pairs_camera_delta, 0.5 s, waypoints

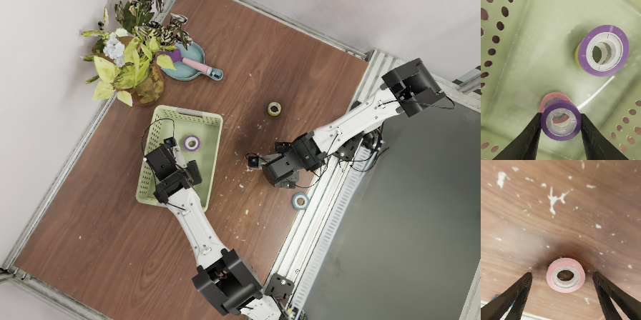R 123 24 930, -18 16 97, 5 -98 17, 85. L -171 41 911, -7 -9 99, 95 -31 4, 54. Camera 942, 0 -16 -99

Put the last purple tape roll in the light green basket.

R: position x=+4 y=-3 z=+5 rotation rx=+1.0 ry=+0.1 rz=+0.7 grip=+1 | L: position x=-7 y=-1 z=+2 rotation rx=+0.6 ry=-0.5 rz=+0.5 grip=-40
